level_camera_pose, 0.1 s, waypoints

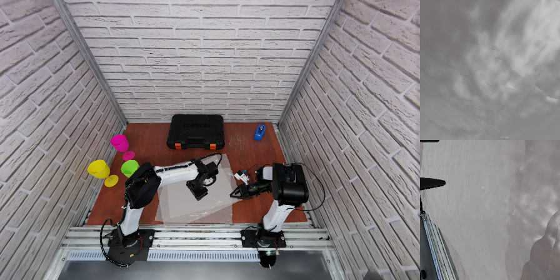R 133 853 314, -87 48 -13, 45 87 18, 35. L -66 868 328, -10 99 -7, 62 0 -79, 60. Camera 891, 1 78 63, 100 -1 0
R533713328413548487545587518035 L483717332490599493562500421060

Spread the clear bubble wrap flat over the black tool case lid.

R533709329408539498538591515036 L483715332490599493562501421060
